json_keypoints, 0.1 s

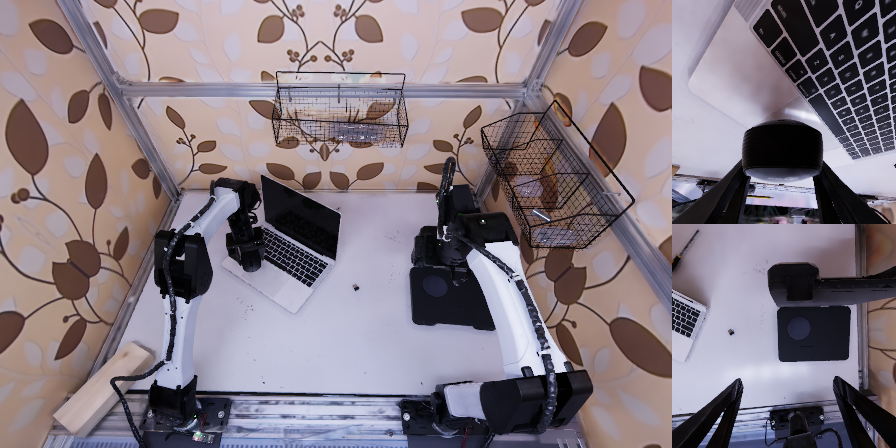R 283 -286 251, 37 -4 -93, -10 -100 1, 90. L 400 211 71, -22 -6 -97, 30 -96 -1, 57. Camera -130 -58 888, 63 2 -77, 1 -100 -1
{"right": {"points": [238.8, -281.5, 362.7, 288.4, -231.9, 251.1, 277.8, -341.0, 251.6]}, "left": {"points": [426.1, 218.0, 187.6, 411.1, 174.4, 70.4, 388.3, 247.8, 71.2]}}

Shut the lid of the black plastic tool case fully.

{"right": {"points": [291.5, -286.4, 370.5, 331.9, -235.7, 255.5, 322.5, -345.4, 256.5]}, "left": {"points": [426.7, 218.1, 189.3, 406.9, 193.3, 72.2, 396.1, 228.0, 72.3]}}
